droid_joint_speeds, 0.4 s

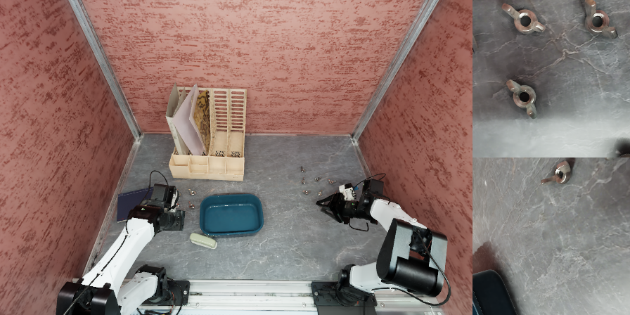R joints -20 82 40 -33 -46 19, 281 -280 86, 42 61 -67, -35 -57 -74, 34. L joints -8 58 35 -45 -3 -6, 219 280 86, 37 -1 -93, -3 -100 0, 54. Camera -135 51 896, 63 0 -78, 1 -100 0

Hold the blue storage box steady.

[1.24, -0.12, 0.32, -0.26, 0.80, 0.49, 0.60, 0.64, 0.15, 0.09, -0.38, 0.93, 2.15, 0.39]
